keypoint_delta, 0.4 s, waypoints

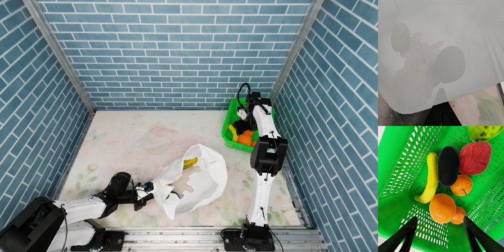R 309 770 607, 2 99 17, 96 -7 28, 82. L -148 846 288, 81 55 21, 23 3 -97, 0. Camera 880, 1 77 64, 100 -1 0

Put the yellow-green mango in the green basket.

R424446466520501439457505524 L498505497497507496496508496
